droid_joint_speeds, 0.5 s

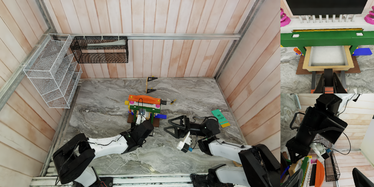R joints 19 74 16 71 -65 -80, 211 -75 224, 11 99 10, -4 -10 99, 85. L joints -56 88 42 7 -38 -26, 304 47 110, 85 -16 -50, -18 -98 0, 14. Camera -123 71 887, 63 -2 -78, -2 -100 0

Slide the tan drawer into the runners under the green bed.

[0.00, 0.00, 0.00, 0.00, 0.00, 0.00, 0.09, 0.10, 0.11, 0.08, 0.12, 0.12, 0.13, 1.00]
